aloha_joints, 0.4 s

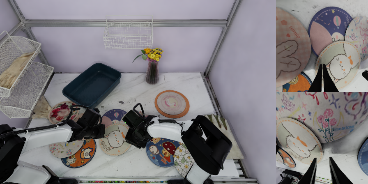R joints 48 94 51 -30 -7 69, 200 -41 35, 10 30 -95, -32 -90 -31, 28. L joints -36 84 36 -15 -1 -35, 256 123 34, 38 -26 -89, -6 -96 26, 0. Camera -129 -74 824, 64 1 -76, 0 -100 0
[-0.621, 1.458, 0.632, -0.268, -0.018, -0.607, 0.00, 0.840, 1.638, 0.890, -0.524, -0.128, 1.209, 0.31]

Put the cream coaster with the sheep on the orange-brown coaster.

[-0.618, 1.510, 0.585, -0.179, -0.017, -0.602, 0.00, 0.846, 1.684, 0.859, -0.472, -0.115, 1.213, 0.32]
